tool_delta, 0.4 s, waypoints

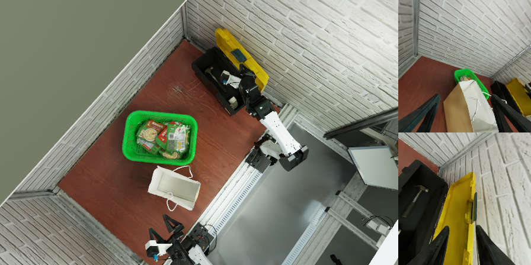R 183 1116 482, -17 41 89, 35 -82 45, 44. L -156 1051 -174, -60 21 77, 63 -47 62, 88. Camera 1443, 0 98 17, 100 0 0

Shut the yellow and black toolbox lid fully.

R508523500489504501499 L500500500
